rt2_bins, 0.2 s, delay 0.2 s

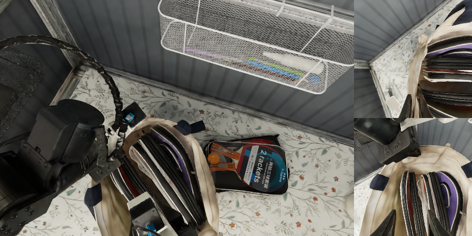R 320 67 354, 56 67 -48, 76 -65 -3, 42. L 432 182 334, 63 -5 -78, -48 -81 -33, 8. Camera 322 24 779, 39 10 -92, 31 -95 3

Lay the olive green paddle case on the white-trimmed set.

0 130 139 112 134 128 136 137 127 128 128 128 128 128 255
